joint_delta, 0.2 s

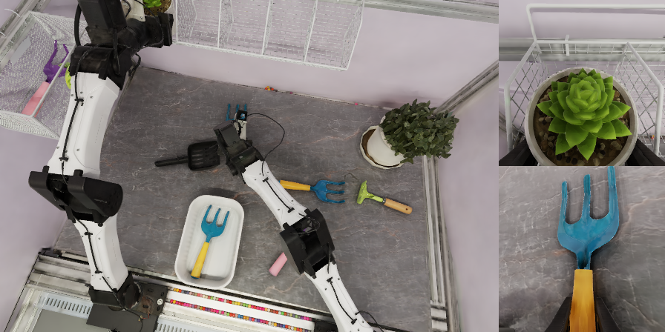R joints 43 158 138 -29 13 37, 516 127 18, 62 27 -74, 11 -96 -26, 22. L joints 4 133 144 -29 4 0, 661 336 340, 94 -1 -34, -1 -100 1, 77. Camera 152 -2 781, 35 7 -94, 19 -98 0

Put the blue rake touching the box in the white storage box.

R526400462398524532478 L500512503500500499459
